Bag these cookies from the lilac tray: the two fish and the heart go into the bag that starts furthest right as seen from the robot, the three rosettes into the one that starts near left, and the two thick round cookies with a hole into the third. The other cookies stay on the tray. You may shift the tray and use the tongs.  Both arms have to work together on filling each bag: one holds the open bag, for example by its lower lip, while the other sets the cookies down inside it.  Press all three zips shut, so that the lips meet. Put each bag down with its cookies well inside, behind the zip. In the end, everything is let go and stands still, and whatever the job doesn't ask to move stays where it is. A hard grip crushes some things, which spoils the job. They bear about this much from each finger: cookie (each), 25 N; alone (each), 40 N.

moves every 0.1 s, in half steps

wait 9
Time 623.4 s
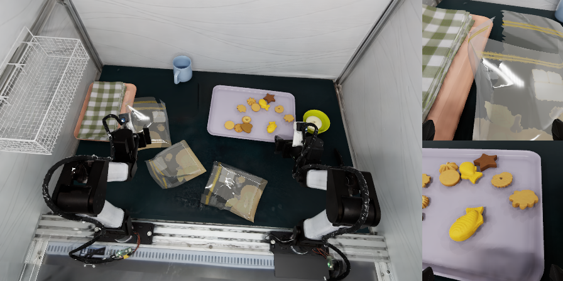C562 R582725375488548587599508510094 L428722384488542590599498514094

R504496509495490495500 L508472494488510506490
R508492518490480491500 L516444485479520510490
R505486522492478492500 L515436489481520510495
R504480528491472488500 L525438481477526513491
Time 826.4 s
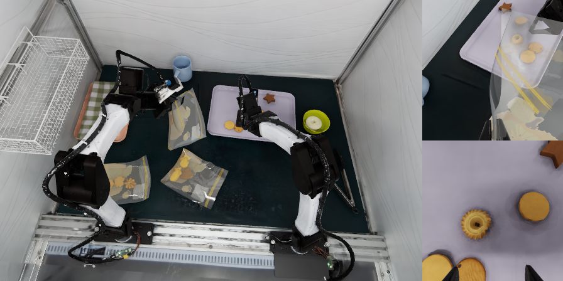C562 R543723396507579561599500489052 L476687391569557544541519411004

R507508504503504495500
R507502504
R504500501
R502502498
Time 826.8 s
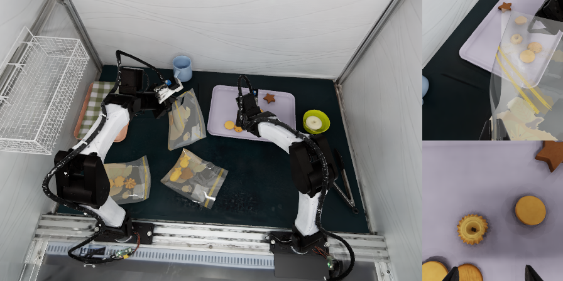C562 R544723397509578562599499487052 L476687391569557543541519411004

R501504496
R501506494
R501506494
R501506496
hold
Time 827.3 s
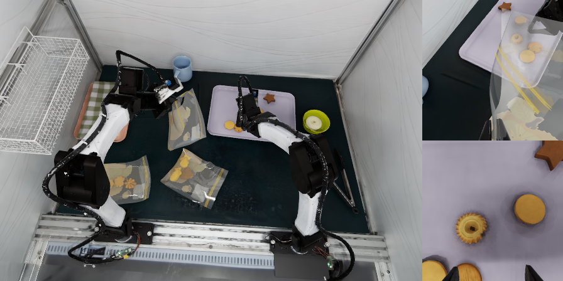C562 R544724397509578562599498487052 L476687391569558543541519411004

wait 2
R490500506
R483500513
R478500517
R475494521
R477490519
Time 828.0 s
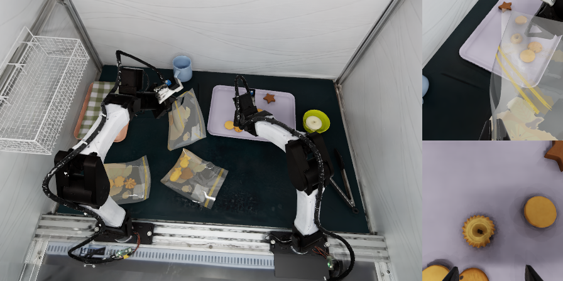C562 R541725399509578562599498488052 L475687391569558544541519411004

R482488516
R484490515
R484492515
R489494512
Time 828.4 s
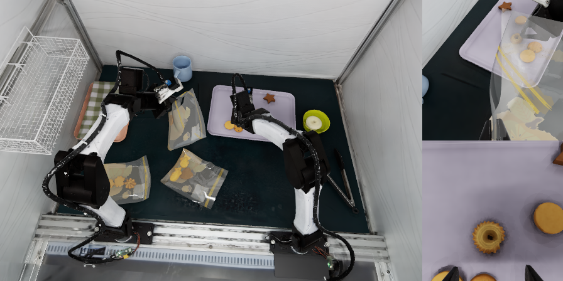C562 R539724401508578562599499488052 L475687391569558544541519411004

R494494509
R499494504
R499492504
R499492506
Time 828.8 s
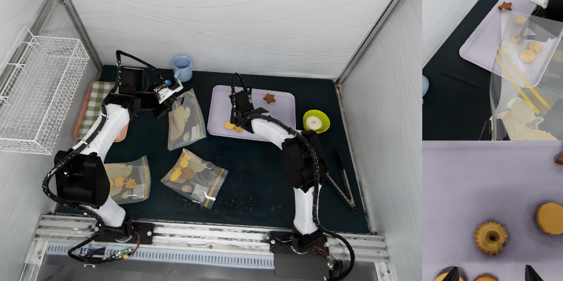C562 R538725401508578562599499488052 L475687391569558544541519411004

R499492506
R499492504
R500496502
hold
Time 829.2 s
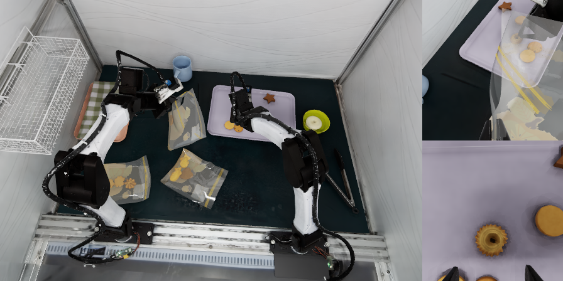C562 R538724402509578562599499488052 L475687391569558544541519411004

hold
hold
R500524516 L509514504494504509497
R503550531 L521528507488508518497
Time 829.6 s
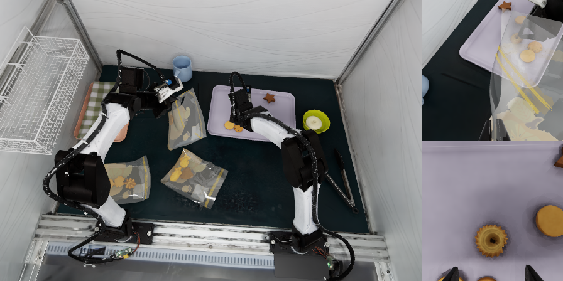C562 R538725403509578561599498487053 L476687391569559543540519410004

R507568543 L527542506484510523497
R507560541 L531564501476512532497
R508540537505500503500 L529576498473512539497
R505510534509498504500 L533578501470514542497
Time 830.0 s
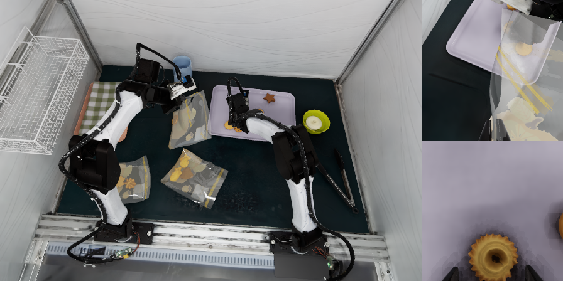C562 R538736406511580560599497486052 L484693395562571533530517406004

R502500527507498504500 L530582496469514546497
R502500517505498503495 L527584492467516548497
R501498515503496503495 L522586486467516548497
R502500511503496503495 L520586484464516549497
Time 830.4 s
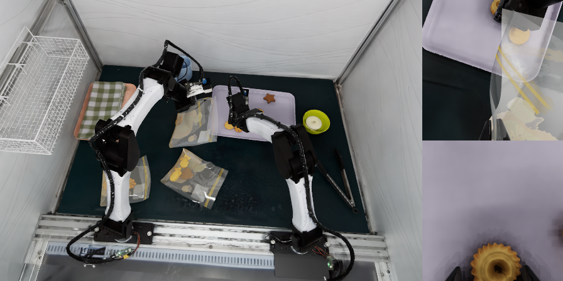C562 R538736407510579561599498486048 L492702398549585519519511402004

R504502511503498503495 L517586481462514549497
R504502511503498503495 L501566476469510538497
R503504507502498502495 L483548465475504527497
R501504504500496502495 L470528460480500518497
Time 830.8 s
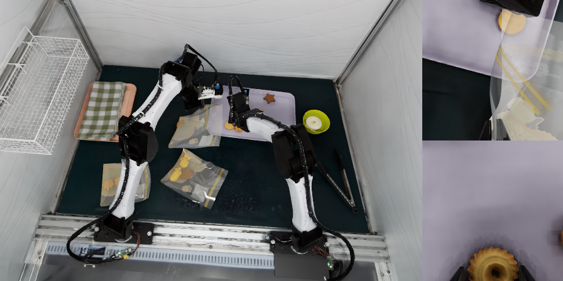C562 R538736408510578562599498486042 L496711398535593508512504401004

R499504504500496502495 L475512474488500509497
R500504502500498502495 L481508483490500506497
R500504502500498502495 L483508486493500505497
R500504500500498500495 L488506489495500505497
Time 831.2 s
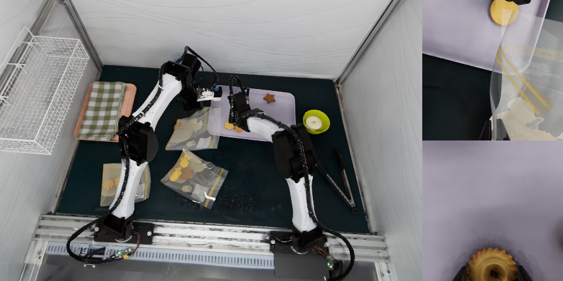C562 R538736409509578562599499487039 L495712396533594505512501401004

R500504500500498500495 L492504492
R500504498500500500507 L495502495
R501504496
R503504497
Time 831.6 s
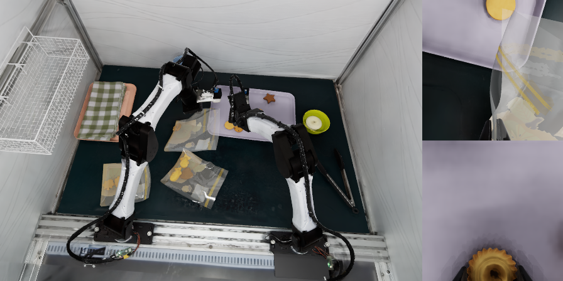C562 R538736409508578563599499488039 L494713395531595503512499401004

R503504495 L500494502
R503504495 L500494502
R503484495 L500494502
R503468495 L500494502
R503464495 L500494502
R504454491 L500494502
R505446485 L500494502
R506442483 L500494502
R505436485 L500494502
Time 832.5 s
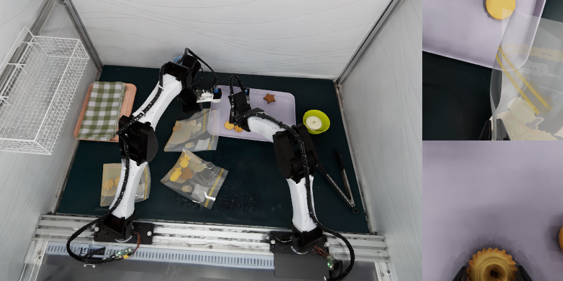C562 R539735408509579561599498488039 L494713395531595503512499401004

R503434488 L500494502
R503438488 L502494500
R503442488 L502496500
R503444486 L502496500
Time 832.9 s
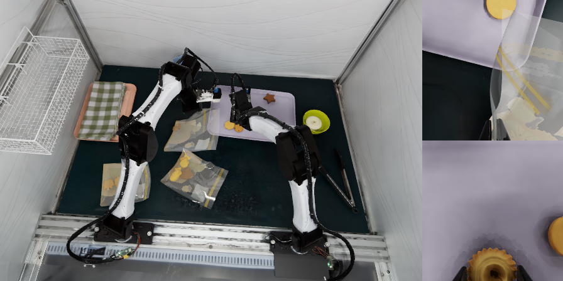C562 R539732407509579561599498488039 L494713395531595503512499401004

R503450488 L502496500
R502452492
R501456494
R499458496
R499458496
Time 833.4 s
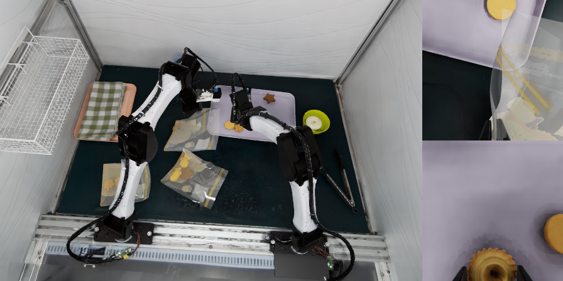C562 R540731406509579560599498488039 L494712395532595504512500401004

R499456496
R500460498
R500472500
R500492498
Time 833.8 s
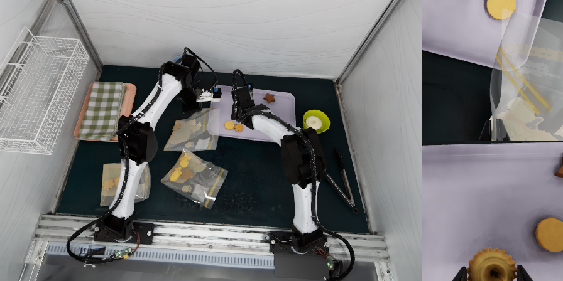C562 R540725406508578563599499488039 L494712395532595504512500401004

R500506498
R502508498
R502506500
R502506500
R502506500
R502506500
R502506500
R500506500
R500504500
R500506500
R502506500
R502504502
R500504502
R500504502
R500504502
R500504502
R495488495500484500500
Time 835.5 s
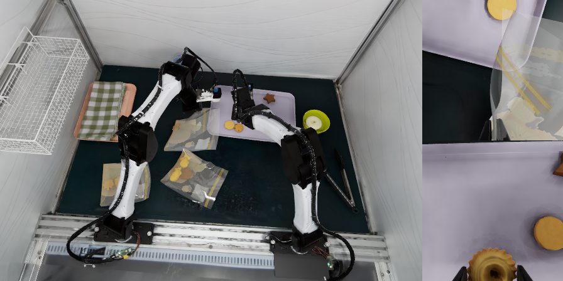C562 R540725406509578562599499487039 L494712395532595504512500401004

R492472488500468502500
R486456480500454502500
R480426481503446507500
R473402486510442510500
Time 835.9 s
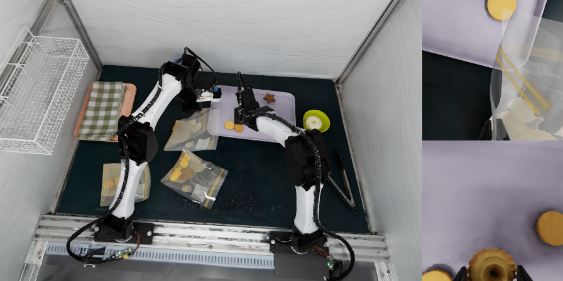C562 R540724402499581559600498504039 L494712395532595504512500401004

R467400482510438510500
R465414472506436508500
R465428465505434507500
R467436456501434506500
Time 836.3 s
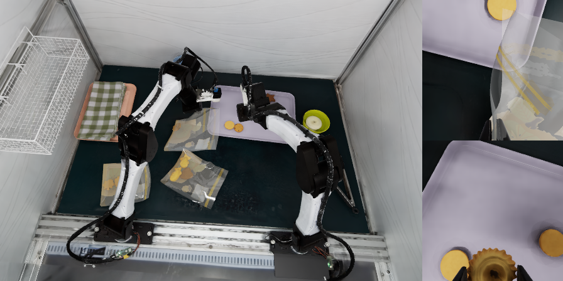C562 R538714400482578559596500529039 L494712395532595504512500401004

R466438451501434506500
R466434449501434506500
R465430447502434509500
R464422449504434509500
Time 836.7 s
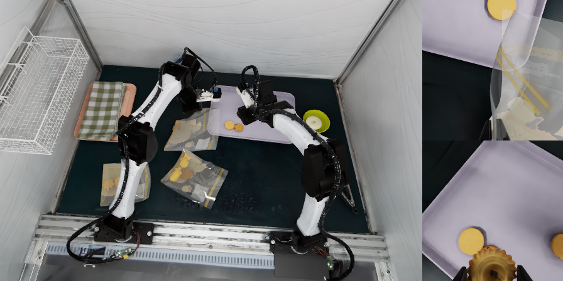C562 R536711394467580550584502553039 L494712395532595504512500401004

R464414453506434512500
R462408452508434512500
R461408448508434512500
R457418437506434512500
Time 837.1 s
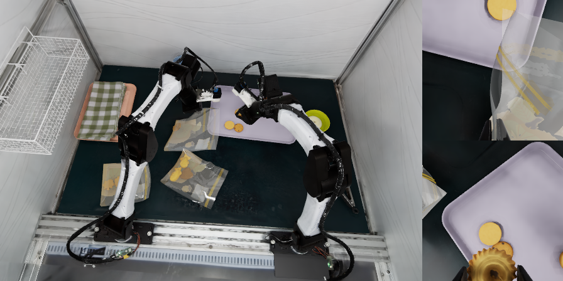C562 R533704390453579539567503574039 L494712395532595504512500401004

R452424432506432512500
R445434424503434513500
R442442419503434513500
R437452414501434513500
